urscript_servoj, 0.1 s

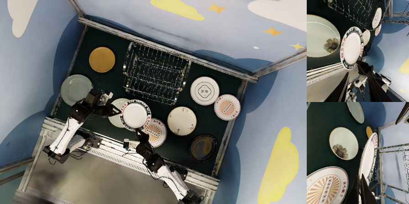R joints 65 63 39 -10 12 -56, 184 -8 184, 54 63 -56, 66 9 74, 5. L joints -13 77 78 -69 43 -44, 245 131 273, 13 -72 -68, 32 -62 72, 42. Camera 292 -72 1457, 7 3 -100, 34 -94 0
servoj([1.1350, 1.1038, 0.6813, -0.1778, 0.2139, -0.9718]) # right
rq_move(240) # right
servoj([-0.2190, 1.3360, 1.3680, -1.2050, 0.7542, -0.7654]) # left
rq_move(143) # left

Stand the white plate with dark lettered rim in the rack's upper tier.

servoj([1.1361, 1.0934, 0.6904, -0.1292, 0.2238, -0.9681]) # right
rq_move(255) # right
servoj([-0.1803, 1.3526, 1.4002, -1.3341, 0.7248, -0.6948]) # left
